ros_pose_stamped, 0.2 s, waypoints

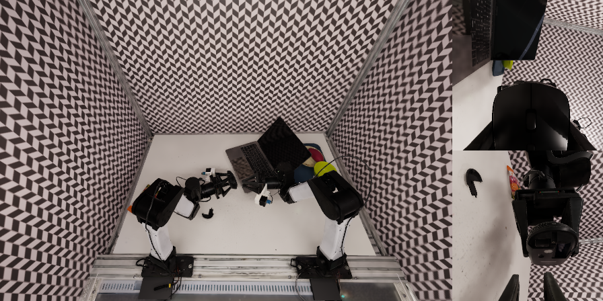R 312 -14 121, 4 99 -11, 21 10 97, 22. L 318 49 140, 43 -90 -1, 18 7 98, 58. Camera -105 48 874, 63 3 -78, 1 -100 -3
right_pose: {position: {x: 0.3115, y: -0.0136, z: 0.1211}, orientation: {x: -0.092, y: -0.741, z: -0.663, w: 0.057}}
right_gripper: {position: 0.0217}
left_pose: {position: {x: 0.3184, y: 0.0491, z: 0.1404}, orientation: {x: 0.676, y: 0.222, z: 0.085, w: 0.698}}
left_gripper: {position: 0.0576}

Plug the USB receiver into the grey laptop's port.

right_pose: {position: {x: 0.3105, y: -0.0116, z: 0.1346}, orientation: {x: -0.113, y: -0.733, z: -0.671, w: 0.009}}
right_gripper: {position: 0.0213}
left_gripper: {position: 0.0173}
